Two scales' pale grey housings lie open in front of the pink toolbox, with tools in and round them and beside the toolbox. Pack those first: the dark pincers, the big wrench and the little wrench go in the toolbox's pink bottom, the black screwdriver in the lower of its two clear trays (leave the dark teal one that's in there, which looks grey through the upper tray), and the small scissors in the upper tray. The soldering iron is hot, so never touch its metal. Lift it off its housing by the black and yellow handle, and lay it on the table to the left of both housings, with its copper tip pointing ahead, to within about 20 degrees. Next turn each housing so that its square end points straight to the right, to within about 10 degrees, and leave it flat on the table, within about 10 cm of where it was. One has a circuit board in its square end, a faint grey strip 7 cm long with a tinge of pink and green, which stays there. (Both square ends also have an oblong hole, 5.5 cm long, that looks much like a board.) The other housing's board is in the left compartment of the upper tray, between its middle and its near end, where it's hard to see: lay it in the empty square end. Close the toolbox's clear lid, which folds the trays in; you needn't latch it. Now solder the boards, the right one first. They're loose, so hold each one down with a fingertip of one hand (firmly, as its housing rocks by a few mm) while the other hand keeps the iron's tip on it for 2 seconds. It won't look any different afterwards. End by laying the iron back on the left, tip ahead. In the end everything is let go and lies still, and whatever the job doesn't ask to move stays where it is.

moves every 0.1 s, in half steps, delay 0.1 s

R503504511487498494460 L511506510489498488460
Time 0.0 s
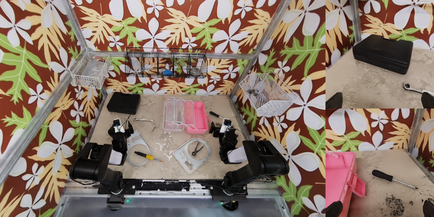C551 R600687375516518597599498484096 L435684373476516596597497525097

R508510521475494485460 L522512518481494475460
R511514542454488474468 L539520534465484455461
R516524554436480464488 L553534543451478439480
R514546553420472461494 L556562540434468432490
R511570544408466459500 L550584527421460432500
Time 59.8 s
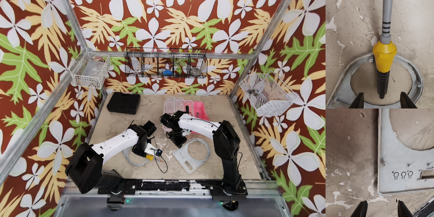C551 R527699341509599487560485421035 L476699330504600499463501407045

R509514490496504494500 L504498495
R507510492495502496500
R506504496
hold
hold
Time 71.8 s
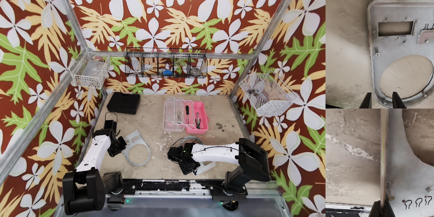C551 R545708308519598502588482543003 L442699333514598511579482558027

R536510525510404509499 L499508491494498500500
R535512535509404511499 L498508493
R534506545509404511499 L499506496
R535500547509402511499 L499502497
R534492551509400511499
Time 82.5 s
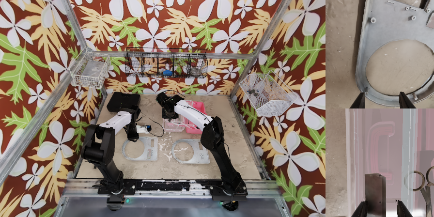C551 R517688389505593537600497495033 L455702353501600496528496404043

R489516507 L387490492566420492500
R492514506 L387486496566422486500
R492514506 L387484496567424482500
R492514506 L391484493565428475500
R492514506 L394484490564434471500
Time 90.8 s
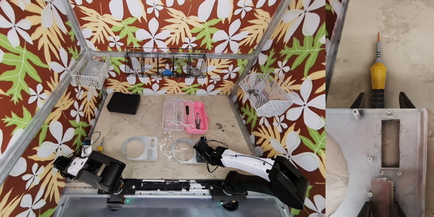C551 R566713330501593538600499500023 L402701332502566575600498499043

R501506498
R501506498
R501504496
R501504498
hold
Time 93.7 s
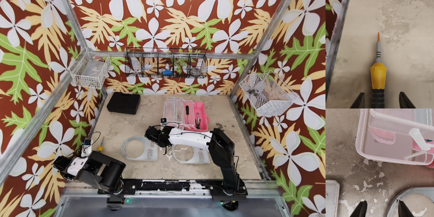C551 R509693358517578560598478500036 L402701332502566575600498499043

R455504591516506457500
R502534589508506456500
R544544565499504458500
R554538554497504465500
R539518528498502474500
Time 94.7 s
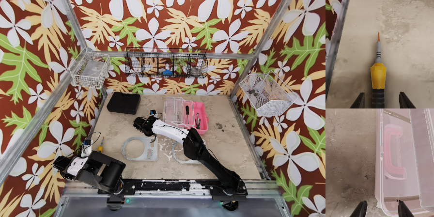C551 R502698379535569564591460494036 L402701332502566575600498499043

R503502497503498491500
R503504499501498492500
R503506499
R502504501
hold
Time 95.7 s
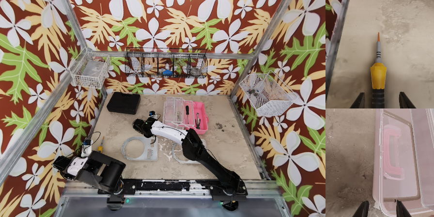C551 R502699378537566565589455495029 L402701332502566575600498499043

R507524536509500505500
R510518541509500505500
R511512542508500507500
R508508532504500508500
R505504523502500507500
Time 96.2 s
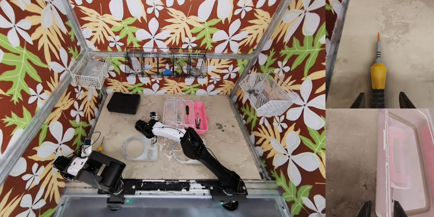C551 R503705383538562568588453494025 L402701332502566575600498499043

R504502514499502508500
R504500508497502508500
R501500503497500508500
R499500502497500508500
R500500500497500508500
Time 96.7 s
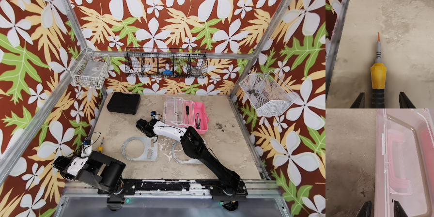C551 R504706385538562569588453494025 L402701332502566575600498499043

R500498500497502508500
R498498499497502508500
R498498499496500505500
hold
hold
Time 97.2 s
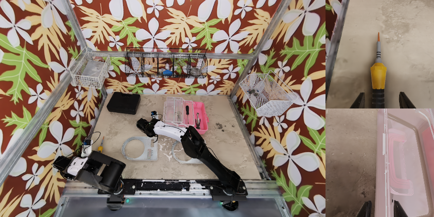C551 R504706385537563568589455494025 L402701332502566575600498499043

R499496497
R499496497
hold
R500496500502500501476
R502496501502502501476
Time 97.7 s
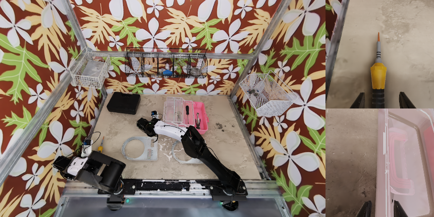C551 R505706385536564568589455494017 L402701332502566575600498499043

R498502499501500503492
R496502499501498496493
R496502499501498496493
R498502499501498496493
R496494501501498504493
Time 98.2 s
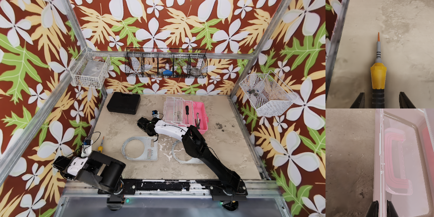C551 R505705386536564567590457493008 L402701332502566575600498499043

R496486501502498513493
R496466501503500530493
R496448501503500547493
R497422503505500563494
R497402508505500573494
R497388514507502580494
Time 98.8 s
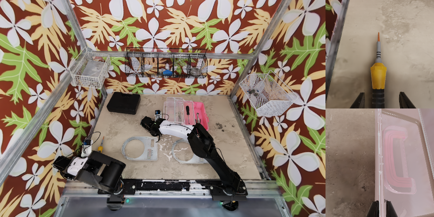C551 R506702383522570567597475494007 L402701332502566575600498499043

R504382518509504581495
R516388516508504578495
R523394514506504576495
R534400513506504576495
R540404513505506573495
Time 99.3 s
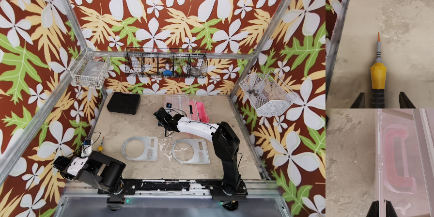C551 R509685382489573568598520495007 L402701332502566575600498499043

R547410511505506575495
R553414513505506575495
R559422511506508576495
R564428511506508576495
R568436510506508576495
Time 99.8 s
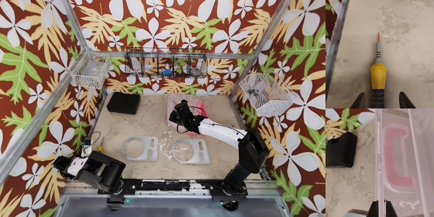C551 R519672381460560569581559496007 L402701332502566575600498499043

R571446509505508575495
R571456507503506575495
R574464506503504573495
R575476504503504573495
R577484504503502573495
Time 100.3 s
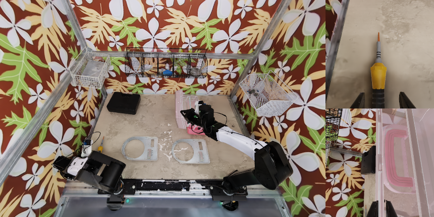C551 R534663381440535572547588497007 L402701332502566575600498499043

R577496502501502572495
R576504500502500570495
R572514499501498566495
R566520499501498561495
R547522497499496548495
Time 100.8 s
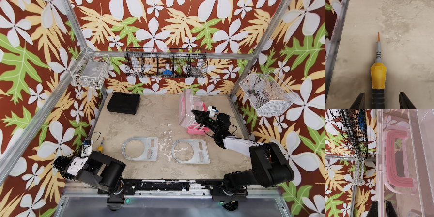C551 R551662381433503574505600500007 L402701332502566575600498499043

R531520496497496535495
R515518494496496520495
R506516496494496511495
R501514496494496506495
R501514498494496504495
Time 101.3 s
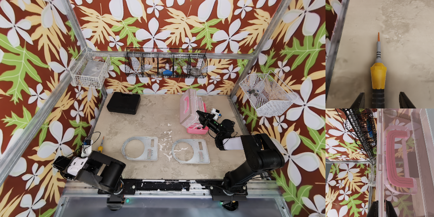C551 R556663381434491575489599502007 L402701332502566575600498499043

R501514498494496504495
R501514498494496504495
R499512497495496503495
R497512497495498503495
R497512497496498501495
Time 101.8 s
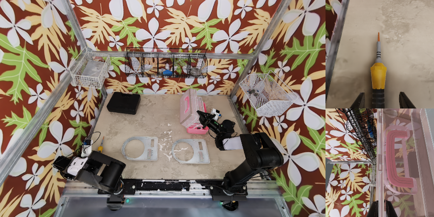C551 R557663381434490575487599502007 L402701332502566575600498499043

R497512497
R494510498494498500495
R494510498
R494510498
R494510498
R496510499
R496510499
R496510499
R496508499
R496508499
R496508499
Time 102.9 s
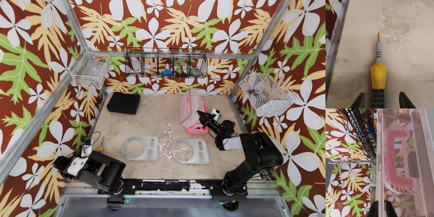C551 R557663381435489575486599502006 L402701332502566575600498499043

R496508499
R496508499
R497508497
R496506499
R496508499
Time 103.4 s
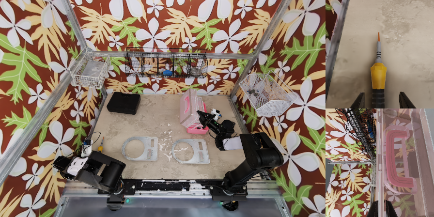C551 R557663381435490575486599501006 L402701332502566575600498499043

R496506499
R499506497
R498506499
R507506492496504492540
R515506486494510487540
R535498478494524479540
R555472480504538470540
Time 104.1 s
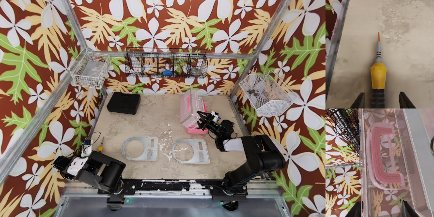C551 R557668379434500576488599490048 L402701332502566575600498499043

R564466492506550470537
R576460513506562475518
R581472523501568479500
R586468526502572480500
R593464525506574481500
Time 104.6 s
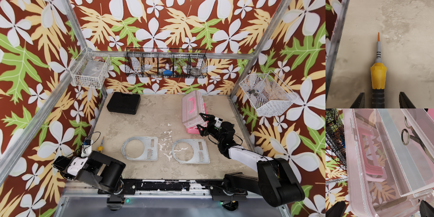C551 R561672373450521584498597475088 L402701332502566575600498499043

R594472523506576481500
R592482514508566484500
R591490505509558486500
R583502502512544489500
R571506501517532493500
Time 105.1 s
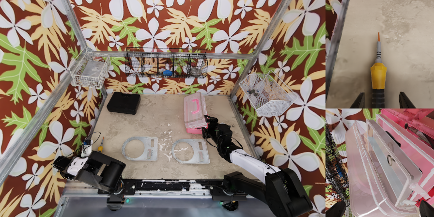C551 R570678371480533592499594466088 L402701332502566575600498499043

R555506506522520497500
R552482521532516500500
R547436524546516502500
R545426511546516501500
R544422494541518497500
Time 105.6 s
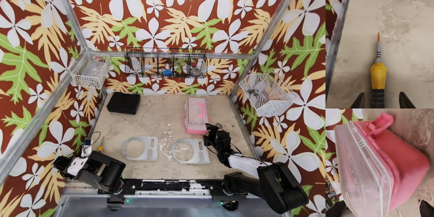C551 R575693365482541590500591458088 L402701332502566575600498499043

R543416485537516496500
R537398502541516497500
R536400512541518497500
R534420520533518496500
R532428523531518496500
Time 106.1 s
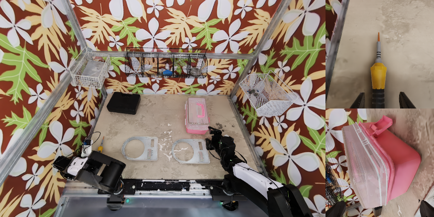C551 R576691358482538591499592461088 L402701332502566575600498499043

R532422530535518497500
R531414533539518498500
R532410536541518497500
R532410536541518497500
R529410535540516499500
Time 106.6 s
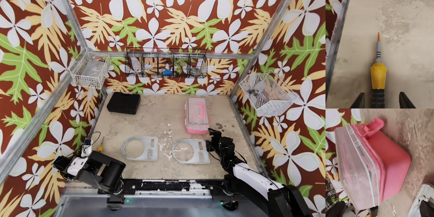C551 R577693357484541590500591458088 L402701332502566575600498499043

R521414532538512500500
R512424527534508501500
R503438522527504502500
R498446518522502503500
R497456516518500504500
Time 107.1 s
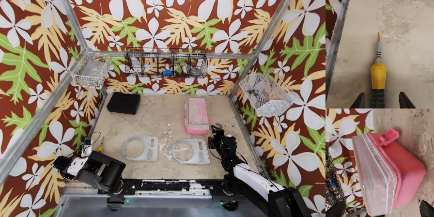C551 R581687360491532594500595468088 L402701332502566575600498499043

R496468511513498504500
R496482505508498503500
R496494501
R494502498
R496504499
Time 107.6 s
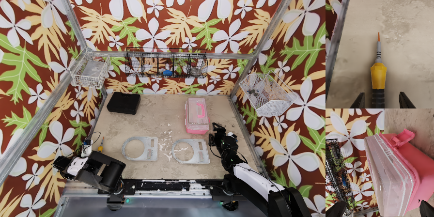C551 R581682362491525596498597475088 L402701332502566575600498499043

R496502499
R496504499
R496504499
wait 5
L497518501
L496534501
L496556501
L497568501
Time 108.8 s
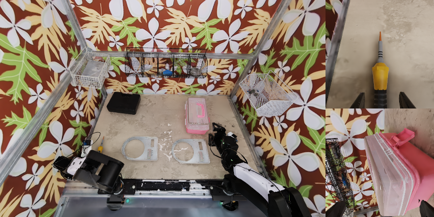C551 R581682362491525596498597475088 L401703333502566575600498499043

L496560501
L491548501502498507500
L489532503503498509500
L491524501501498509500
L494514500
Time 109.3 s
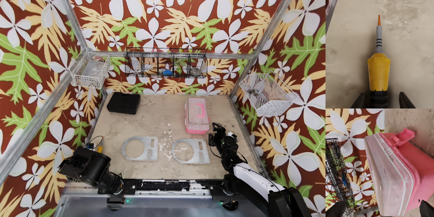C551 R581682362491525596498597475088 L401713333503566575600497499043

L496510499
L503510499
L506510496
L508512496
L509512497
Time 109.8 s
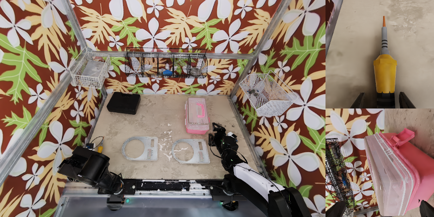C551 R581682362491525596498597475088 L399713333500566576600501499043

L508510496
L505506497
hold
hold
hold
R500500500500500500460 L502500501501500498460
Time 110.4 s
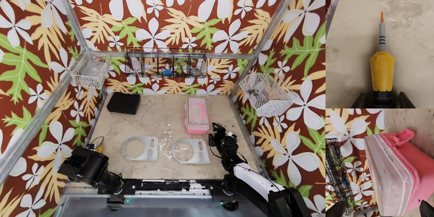C551 R581682362491525596498597475088 L400714333501566575600499499043

R500500500500500500460 L500500500501500498460
R500500500500500500460 L500500500500502500478
R500500500500500500460 L500500500500502500481
R500500500500500500461 L500500500500500500481
R500500500500500500481 L500500500501500498481
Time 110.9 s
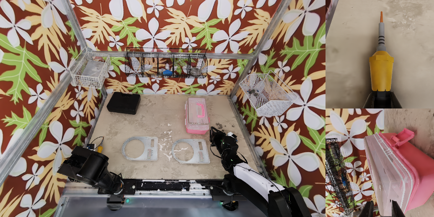C551 R581682362491525596498597475010 L400715333501566575600499500020

hold
hold
hold
R498506493492494487500 L502480501
R496512486483490475500 L500462500
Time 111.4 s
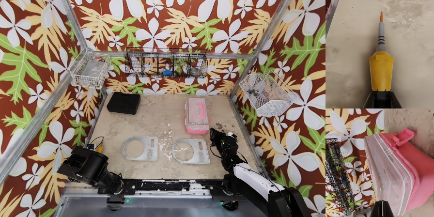C551 R581682362491526596499597474000 L401714333501566575600499500020

R491518476471476455500 L508416503499502504490
R487524468459466438500 L510378509499504508490
R485540457451452427500 L549370523493512515490
R485556449444444422500 L596388534484520511490
R486566441443436424500 L635418538476522509490
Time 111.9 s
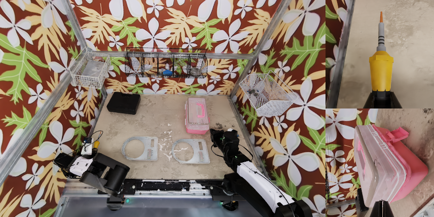C551 R579682359486544589530587462000 L403696336498566575599509494020

R487568437442428426500 L637430533469518511490
R488564435446422434500 L625436529470512515490
R488554435449416439500 L611434528470508522490
R485548436454410449500 L607442521472506527490
R485542436456406456500 L605446514475506530490
